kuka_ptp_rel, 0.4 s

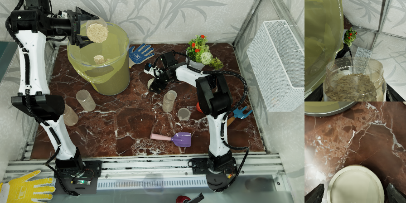R joints 24 125 87 -26 -22 -34, 437 -48 25, 23 51 -83, 89 -46 -4, 93. L joints 4 118 146 -79 59 -56, 441 183 393, 36 -84 -40, 35 -28 90, 78. Camera -127 -12 887, 46 -2 -89, -3 -100 1

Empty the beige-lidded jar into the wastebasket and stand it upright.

R: PTP_REL {A1 -0.02, A2 -2.38, A3 3.61, A4 -6.50, A5 -0.08, A6 -0.02}
R: GRIP(93.7)
L: PTP_REL {A1 -0.02, A2 0.02, A3 -0.20, A4 0.10, A5 -0.17, A6 -34.30}
L: GRIP(37.8)
